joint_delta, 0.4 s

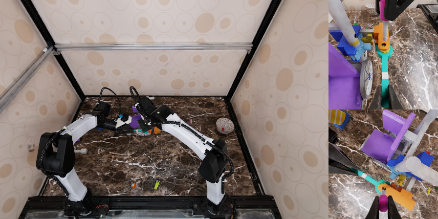R joints 48 109 108 -58 9 13, 341 28 225, 46 28 -84, 53 -85 1, 14. L joints -8 104 74 -45 58 74, 346 116 153, 2 -87 -50, -100 -2 -2, 10. Camera -109 -58 888, 64 -1 -77, 0 -100 1

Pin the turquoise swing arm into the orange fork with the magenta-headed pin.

R500500500500500500493 L490497495523490482494
